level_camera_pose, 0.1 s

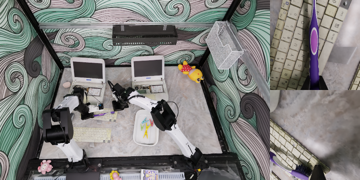R -117 971 452, -42 91 -4, 84 40 37, 0. L -270 957 400, 27 96 2, 23 -4 -97, 13. Camera 987, 1 84 53, 100 -1 0
R471743363458591496584540537000 L433739350527596502523496403013

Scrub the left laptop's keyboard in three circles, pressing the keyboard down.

R473747362463593494586537535000 L430740350523597502506500400011
